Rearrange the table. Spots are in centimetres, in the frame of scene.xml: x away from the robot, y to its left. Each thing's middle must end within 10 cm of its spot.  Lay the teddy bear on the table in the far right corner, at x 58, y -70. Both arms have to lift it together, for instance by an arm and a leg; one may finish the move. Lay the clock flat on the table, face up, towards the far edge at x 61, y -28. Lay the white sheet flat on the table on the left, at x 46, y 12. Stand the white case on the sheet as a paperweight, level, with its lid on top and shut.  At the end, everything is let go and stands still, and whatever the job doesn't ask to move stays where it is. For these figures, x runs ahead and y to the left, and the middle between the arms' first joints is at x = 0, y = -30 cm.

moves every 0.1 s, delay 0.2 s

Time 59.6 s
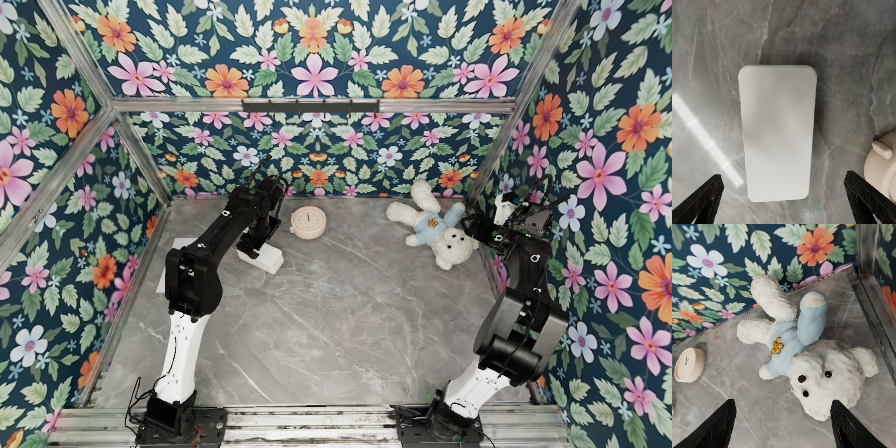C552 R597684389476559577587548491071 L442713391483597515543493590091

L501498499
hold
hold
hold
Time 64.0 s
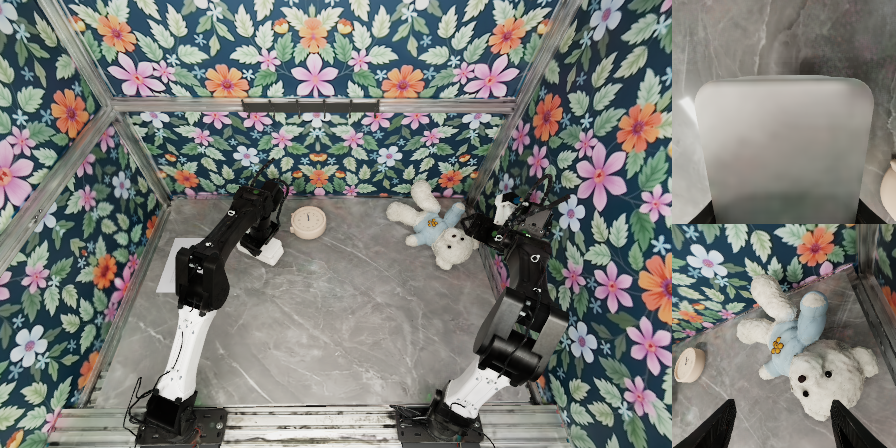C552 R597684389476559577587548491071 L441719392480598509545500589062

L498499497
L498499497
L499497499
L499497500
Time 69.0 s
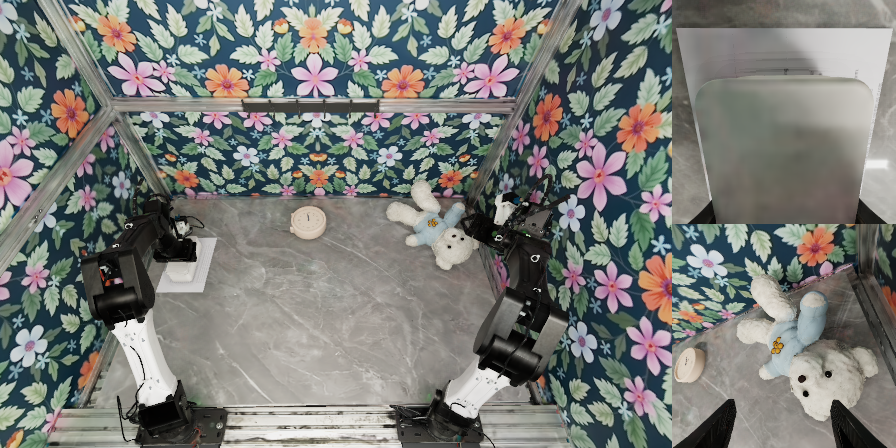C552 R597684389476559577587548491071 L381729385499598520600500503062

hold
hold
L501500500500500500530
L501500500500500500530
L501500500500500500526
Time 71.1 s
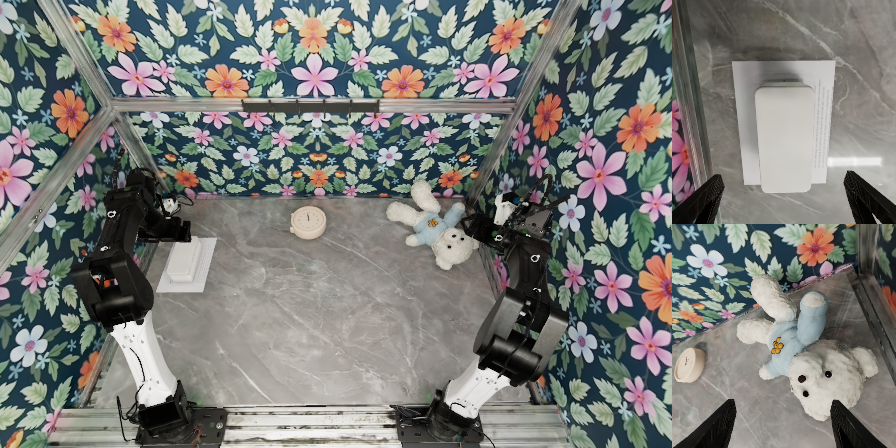C552 R597684389476559577587548491071 L381705387499598522600500502091

L499489492
L499488493
L499488495
L498489496
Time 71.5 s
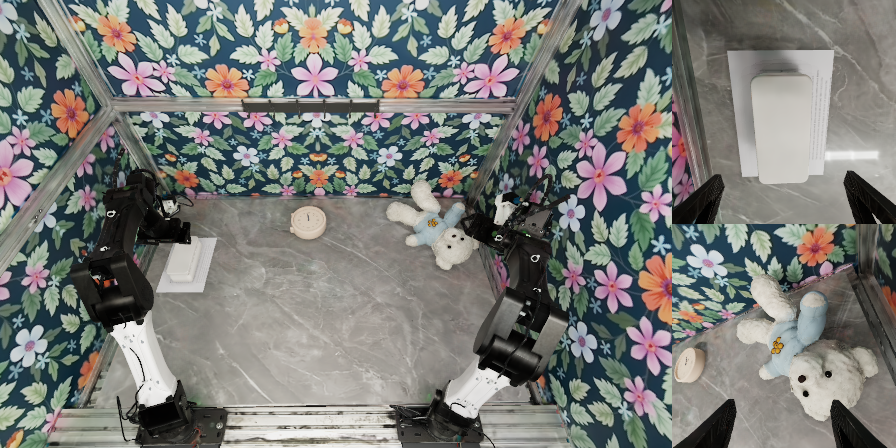C552 R597684389476559577587548491071 L382704385500598519600499502091

L498492498
L498497499
L498502499
L499504500
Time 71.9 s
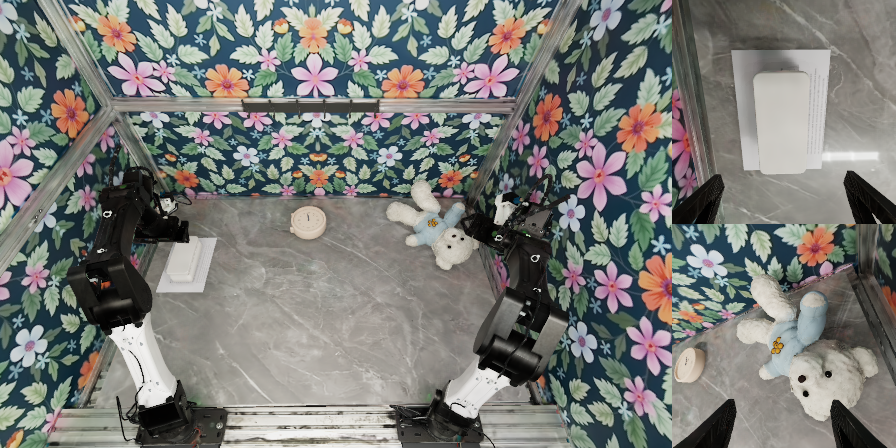C552 R597684389476559577587548491071 L382701384500598520600500502091

L499503500
L500503500
L500502501
L500502501
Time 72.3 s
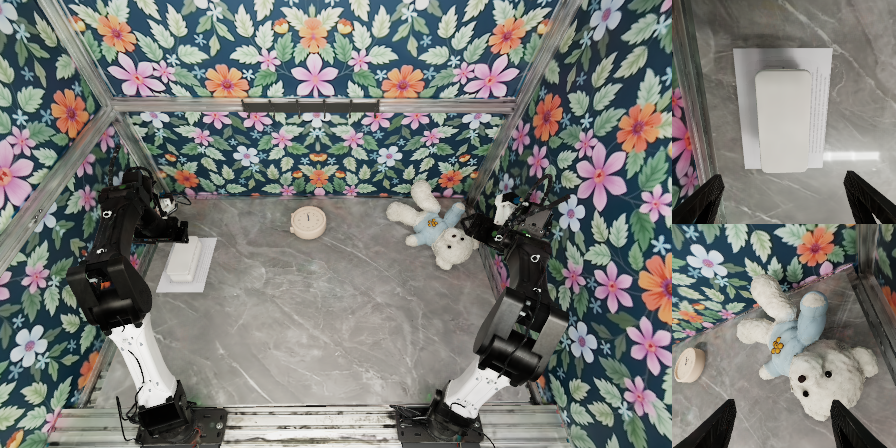C552 R597684389476559577587548491071 L381701384499598520600500503091

hold
hold
hold
hold
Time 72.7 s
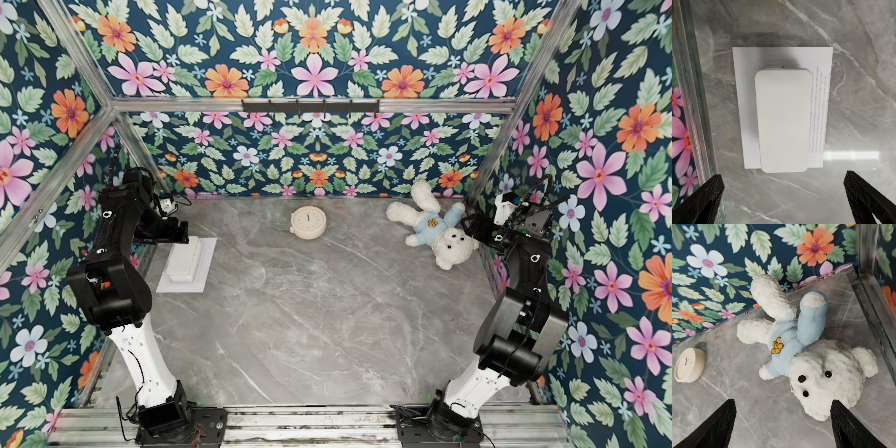C552 R597684389476559577587548491071 L381701383499598519600500503091

hold
hold
hold
hold
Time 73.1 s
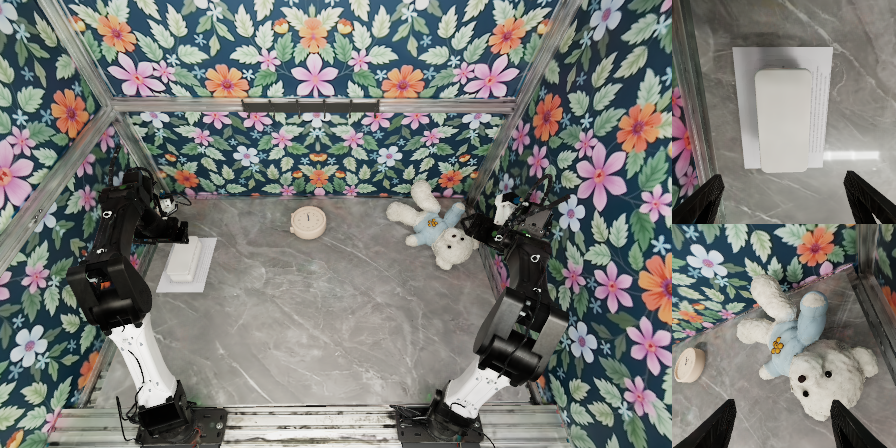C552 R597684389476559577587548491071 L381701383499598519600500503091

hold
hold
hold
hold
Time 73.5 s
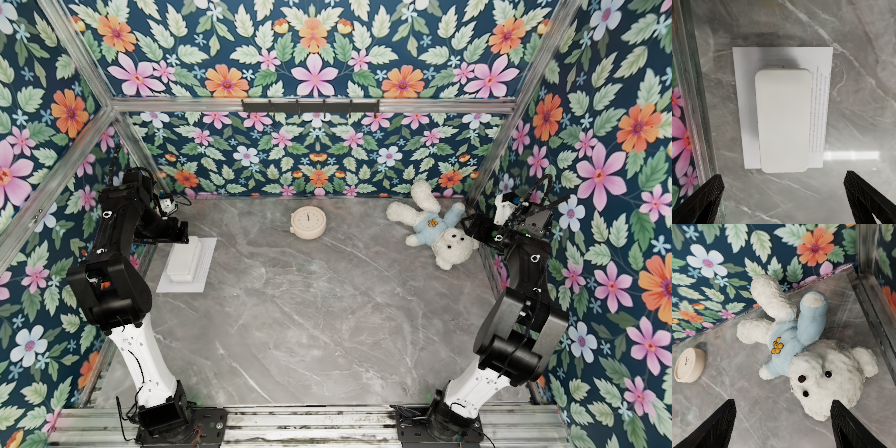C552 R597684389476559577587548491071 L381701384499598520600500503091

hold
hold
hold
hold
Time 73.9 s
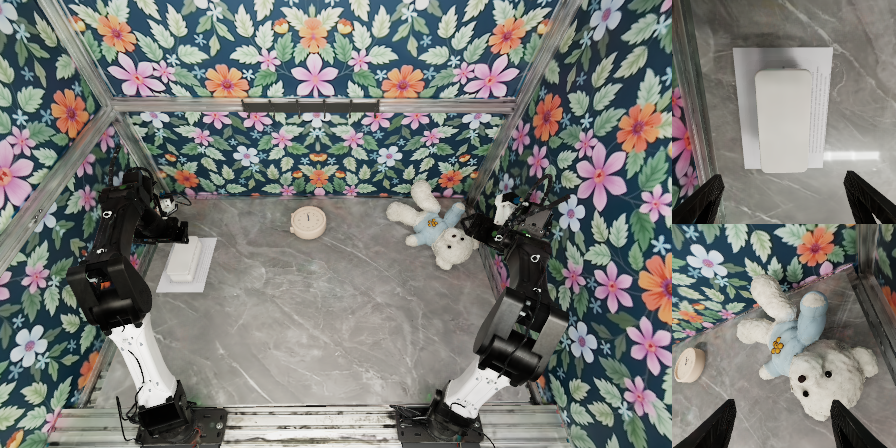C552 R597684389476559577587548491071 L381701384499598520600500503091

done
